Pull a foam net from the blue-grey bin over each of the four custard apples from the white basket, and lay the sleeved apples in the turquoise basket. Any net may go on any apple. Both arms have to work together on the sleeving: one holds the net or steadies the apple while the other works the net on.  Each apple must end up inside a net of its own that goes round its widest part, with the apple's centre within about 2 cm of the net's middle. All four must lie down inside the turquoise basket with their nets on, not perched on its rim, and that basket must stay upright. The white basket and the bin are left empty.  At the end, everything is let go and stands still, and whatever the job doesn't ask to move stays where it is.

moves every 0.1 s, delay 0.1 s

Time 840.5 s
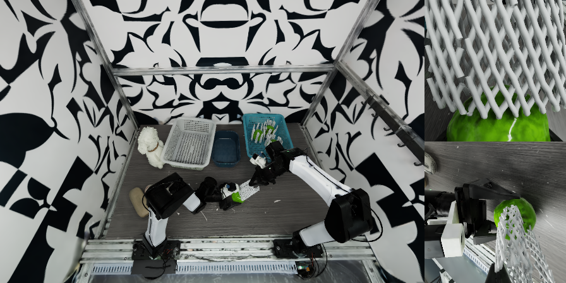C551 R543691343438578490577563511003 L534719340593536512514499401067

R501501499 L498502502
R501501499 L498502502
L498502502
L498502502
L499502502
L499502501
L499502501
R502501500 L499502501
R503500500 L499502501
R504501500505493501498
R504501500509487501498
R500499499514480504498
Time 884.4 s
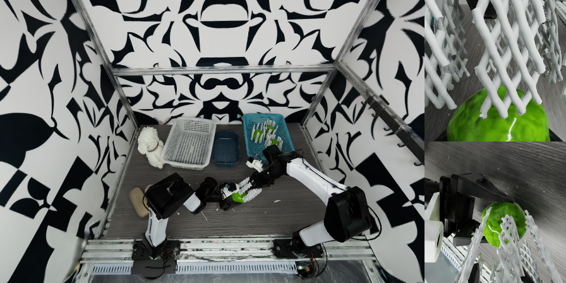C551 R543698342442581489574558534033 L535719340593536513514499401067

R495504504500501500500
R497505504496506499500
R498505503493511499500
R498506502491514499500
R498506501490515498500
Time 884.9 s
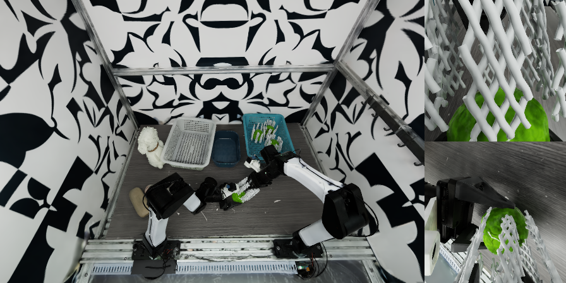C551 R542700343442581490576558529033 L535719340593536513514499401067

R497505501490516498500
R497504502490516498500
R498505502489516498500
R498505502489516498500
R498506502489516498500
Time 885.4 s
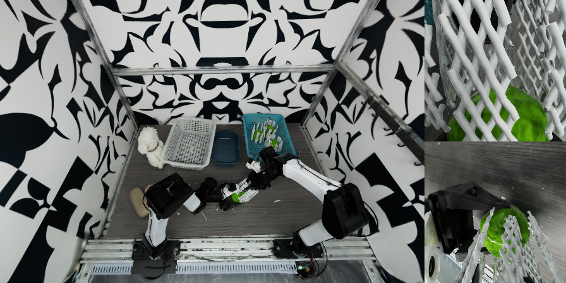C551 R541701343442581490580559509033 L534719340592536513514499401067

R498505501492512499500
R499503501495508499500
R499501502497505500500
R500501501498504500500
R500501501498503500500
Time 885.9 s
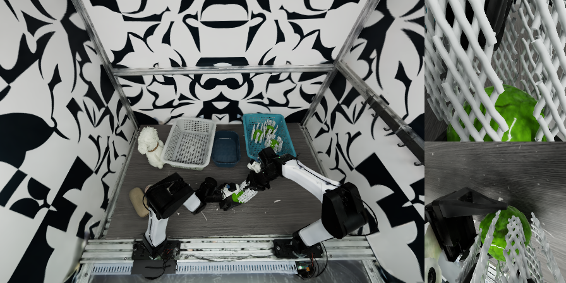C551 R540702343442581491581558499033 L534719340592536513514499401067

hold
hold
hold
R499502500497503499500
R498504499496506499500
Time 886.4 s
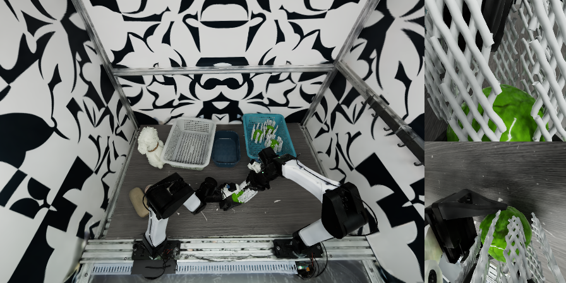C551 R540703343442581491581558496033 L534719340592536513514499401067

R498505499494508499500
R497506498493509499500
R497505498493509499500
R497506497493509498500
R497507497492510498500
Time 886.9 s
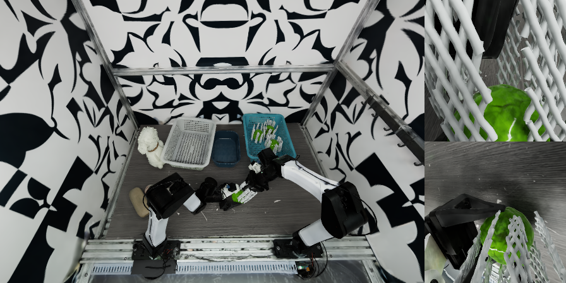C551 R539704343441580491580557483033 L534719340592536513514499401067

R497507497492510498500
R499506499494507499500
R500504500497504499500
R500502500
hold
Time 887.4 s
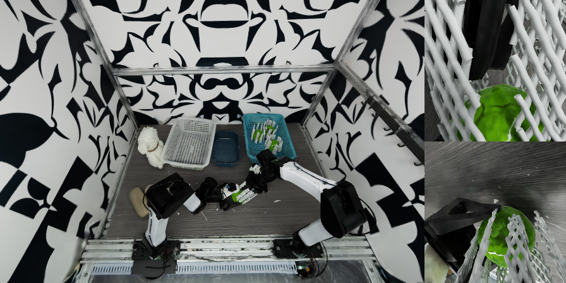C551 R539705343441581491579554473033 L534719340592536513514499401067

hold
hold
hold
R499502499502498500500
R498503499503496500500
R497503499504494500500
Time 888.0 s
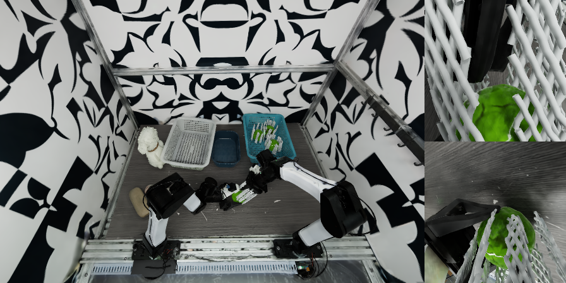C551 R539706342442581491579554473033 L534719340592536513514499401067

R497503499506492500500
R497502500505493500500
R498502499503495500500
R499501499502497500500
R500501500501497501500
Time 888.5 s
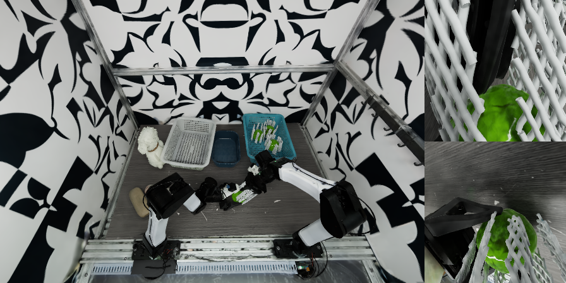C551 R538707342442581491581555478033 L535719340592536513514499401067

R500501499501497501486
R500500499501498501486
R500501499501498500490
R502502499
R503502499
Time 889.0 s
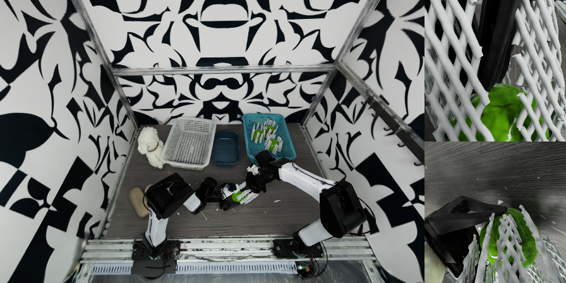C551 R537706342441580491580557481022 L534719340592536513514499401067

R503502499
R504501499
R505499498
R507496499
R509493500
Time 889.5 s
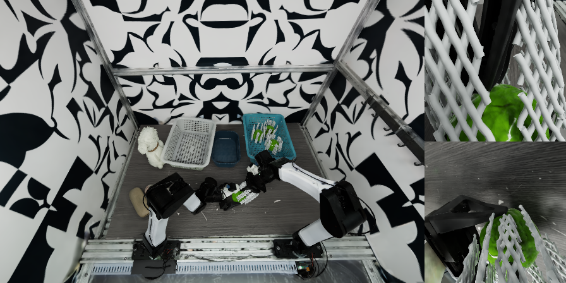C551 R537706342441580491580557482022 L534719340592536513514499401067

R511489500
R512486499
R513482501
R514479502
R511480503
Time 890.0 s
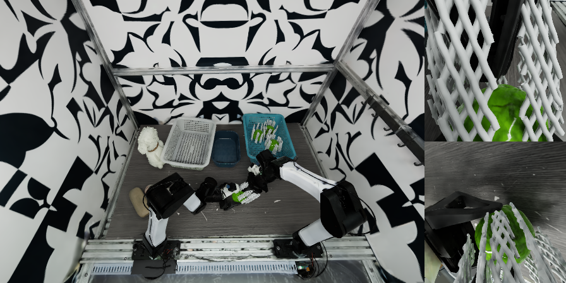C551 R540705341442581489581556483021 L535719340593535513514500401067

R507483503 L499503499
R503484505502502501500 L499503499
R500484507503502503500 L499503499
R498483508504502503500 L499503499
R498483509504503504500 L499503499
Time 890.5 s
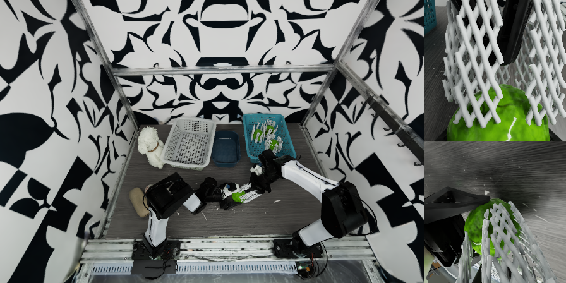C551 R542705340445582487583553481020 L535718340593535513514500401067

R497484508504502504500 L499503499
R498489506503502503500 L499503499
R497494503 L499503499
R498498501 L499503499
R498499500 L499502499
